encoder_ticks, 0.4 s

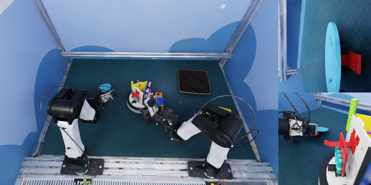R joints 51 105 26 69 1 0, 286 22 115, 66 73 -17, 74 -67 0, 30. L joints -6 115 30 63 -10 75, 435 291 42, 93 8 -37, -34 -22 -91, 28. Camera -123 27 847, 57 2 -82, 2 -100 0
2629,3245,2344,2839,2060,2049,30,1982,3358,2388,2769,1936,2904,28

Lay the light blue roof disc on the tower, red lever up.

2629,3245,2344,2839,2060,2049,30,1984,3371,2398,2762,1954,2910,28
